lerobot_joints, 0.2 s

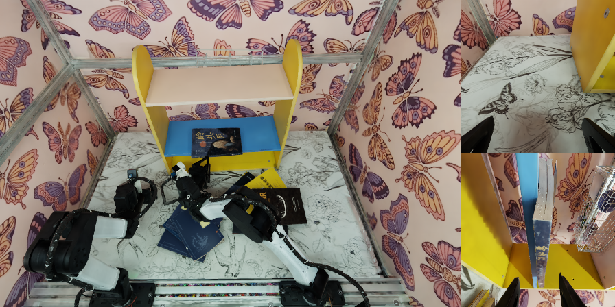R joints 56 138 87 54 76 -94, 434 43 145, 94 -35 0, 1 1 100, 40. L joints -4 89 19 47 -11 2, 379 314 83, 92 14 -38, 12 -99 -9, 94. Camera -130 -55 882, 64 0 -77, -1 -100 -1
{"right_j1.pos": 55.9, "right_j2.pos": 138.4, "right_j3.pos": 87.4, "right_j4.pos": 53.7, "right_j5.pos": 76.2, "right_j6.pos": -93.8, "right_grip.pos": 43, "left_j1.pos": -3.5, "left_j2.pos": 89.4, "left_j3.pos": 19.4, "left_j4.pos": 47.5, "left_j5.pos": -11.3, "left_j6.pos": 1.6, "left_grip.pos": 100}

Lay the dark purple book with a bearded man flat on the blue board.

{"right_j1.pos": 56.1, "right_j2.pos": 137.0, "right_j3.pos": 86.8, "right_j4.pos": 53.3, "right_j5.pos": 76.4, "right_j6.pos": -93.3, "right_grip.pos": 43, "left_j1.pos": -3.5, "left_j2.pos": 89.4, "left_j3.pos": 19.4, "left_j4.pos": 47.5, "left_j5.pos": -11.3, "left_j6.pos": 1.6, "left_grip.pos": 100}
